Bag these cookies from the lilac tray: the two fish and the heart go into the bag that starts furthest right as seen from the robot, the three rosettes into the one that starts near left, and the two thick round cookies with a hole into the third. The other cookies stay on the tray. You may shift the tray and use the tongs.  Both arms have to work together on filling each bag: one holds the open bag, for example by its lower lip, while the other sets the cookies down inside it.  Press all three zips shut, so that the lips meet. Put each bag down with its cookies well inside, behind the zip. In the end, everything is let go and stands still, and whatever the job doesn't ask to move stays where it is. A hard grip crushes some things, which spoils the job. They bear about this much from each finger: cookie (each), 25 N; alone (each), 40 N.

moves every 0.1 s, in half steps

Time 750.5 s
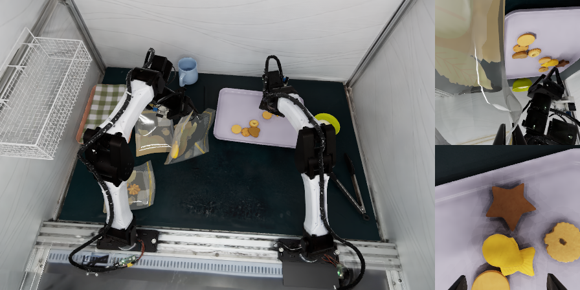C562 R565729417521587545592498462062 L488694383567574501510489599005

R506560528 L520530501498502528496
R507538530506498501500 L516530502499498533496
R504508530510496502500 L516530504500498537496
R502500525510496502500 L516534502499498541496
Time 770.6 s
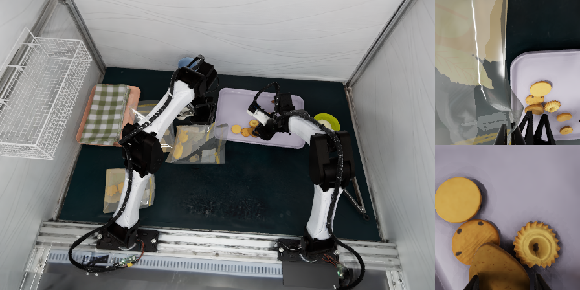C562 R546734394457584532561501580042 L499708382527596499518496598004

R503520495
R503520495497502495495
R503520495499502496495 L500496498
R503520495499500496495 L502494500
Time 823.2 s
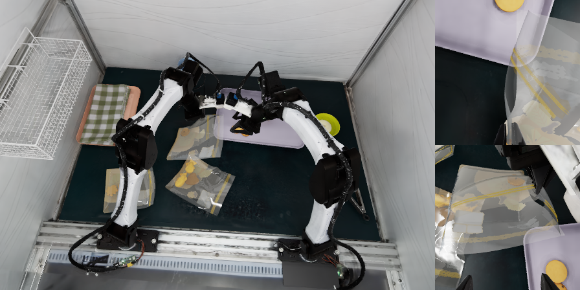C562 R519692375433573511521505598052 L490713391534594504515499401004

R557510548497552493500 L464412506535482453497
R557524556497558493500 L476406517541484448497
R554526561500560492500 L482418514536486449497
R550530559502560492500 L483430511534488448497
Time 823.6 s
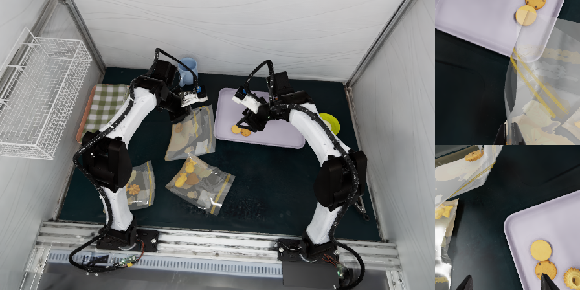C562 R526695381439575524544507589052 L481700390551583524527511404004

R549530556504562493500 L480434508532488450497
R546534551504564493500 L478428505532488450497
R544536549506566493500 L478418507536488449497
R542538549508566494500 L491434510529494462497
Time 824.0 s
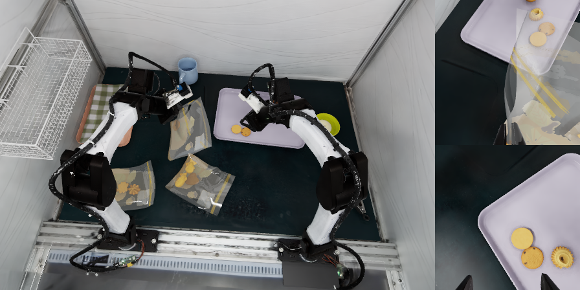C562 R532701386450578538567508573052 L475691389563567539539516409004

R543538547508566494500 L506456512520500474497
R539536546510566494500 L515476514512504484497
R533534542510564492500 L515494505507504489497
R534536541510564492500 L512500503504504493497
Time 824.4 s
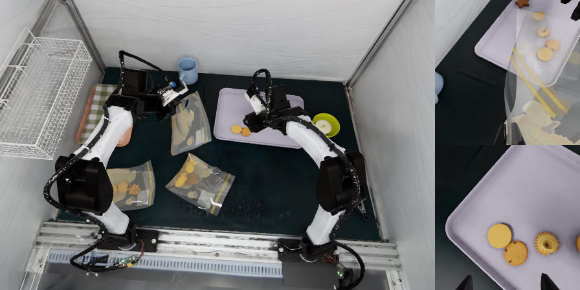C562 R536707390465579550585506552052 L474687391567560544542519411004

R536538541510566492500 L510502500503504495497
R539548537508568494500 L508500500
R540560534506568493500 L506502501
R537570529504564491500 L504502501
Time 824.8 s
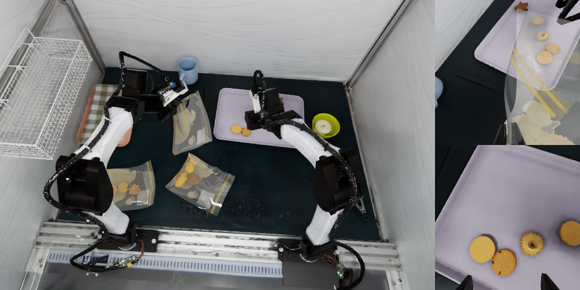C562 R539711393480578559596504527052 L475687391569557544541519411004

R534570522502558490500
R532560520504552491500 L500504498
R529544515504538493500 L500506498
R526536514506534491500 L500504498
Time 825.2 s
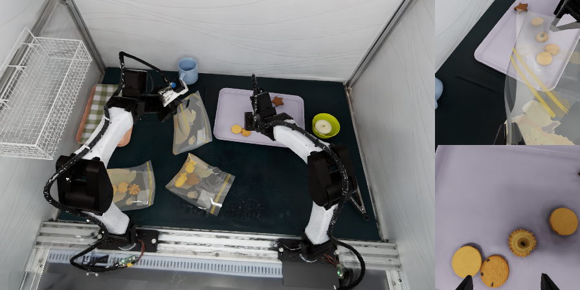C562 R541717395493579561600503508052 L475687391569557544541519411004

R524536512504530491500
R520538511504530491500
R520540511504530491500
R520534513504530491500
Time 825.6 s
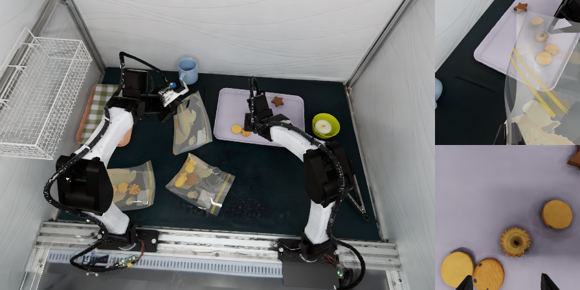C562 R542721395500580560600502497052 L476687391569557544541519411004

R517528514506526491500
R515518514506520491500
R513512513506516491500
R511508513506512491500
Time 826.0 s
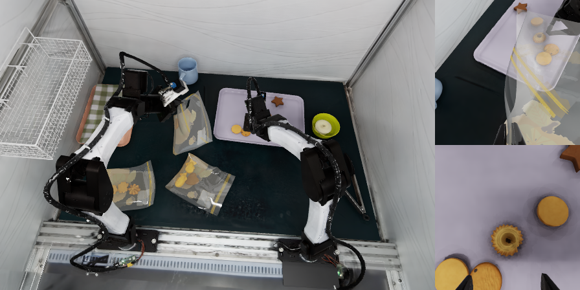C562 R543722396504580560600502491052 L476687391569557544541519411004

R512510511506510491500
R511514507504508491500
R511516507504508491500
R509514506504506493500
